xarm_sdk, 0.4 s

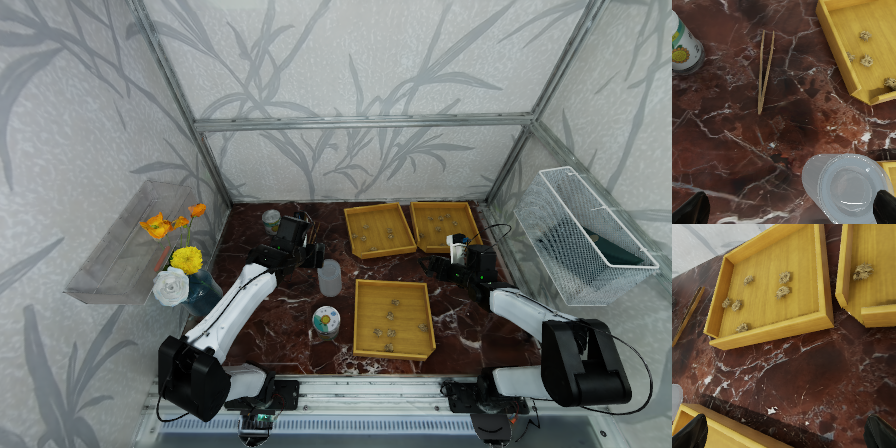R 361 -209 108, 70 46 -55, 16 -85 -50, 93. L 340 195 207, 64 -10 -76, -11 -99 3, 93. Camera -125 69 888, 64 4 -76, 2 -100 -3
right.set_servo_cartesian([361.3, -209.4, 108.0, -137.4, -41.9, -20.6])
right.set_gripper_position(850)
left.set_servo_cartesian([339.7, 195.4, 207.5, 177.5, -40.6, -5.0])
left.set_gripper_position(850)

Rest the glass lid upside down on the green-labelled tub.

right.set_servo_cartesian([353.8, -164.1, 147.7, -116.7, -26.0, -25.1])
left.set_servo_cartesian([328.8, 162.9, 197.8, 181.6, -21.2, -20.9])
